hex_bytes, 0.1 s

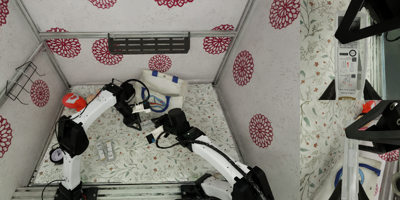R 17 692 419, -65 52 56, -34 -85 40, 19. L -61 707 407, 55 77 -33, 7 -44 -90, 40. Camera 892, -1 77 63, 100 1 0

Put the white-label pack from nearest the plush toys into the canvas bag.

8057FB7FF800800800E06800800800800800800FFF
